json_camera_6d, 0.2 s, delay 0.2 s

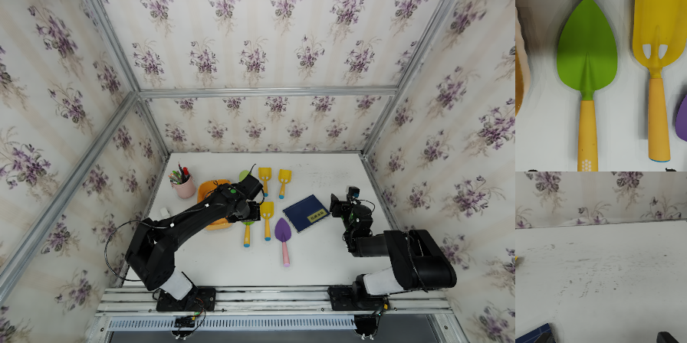R 352 108 892, 1 -60 80, 100 5 2, 59. L -44 177 823, 13 41 90, 99 -11 -9, 69. Camera 877, -1 -64 -76
{"right": {"position": [0.352, 0.108, 0.892], "rotation": [0.047, -0.798, -0.601, 0.999, 0.046, 0.017], "gripper": 0.059}, "left": {"position": [-0.044, 0.177, 0.823], "rotation": [-0.064, -0.904, 0.422, 0.990, -0.112, -0.091], "gripper": 0.069}}

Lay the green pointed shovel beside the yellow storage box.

{"right": {"position": [0.352, 0.108, 0.892], "rotation": [0.047, -0.799, -0.600, 0.999, 0.045, 0.017], "gripper": 0.060}, "left": {"position": [-0.048, 0.184, 0.802], "rotation": [-0.059, -0.888, 0.455, 0.993, -0.098, -0.062], "gripper": 0.070}}
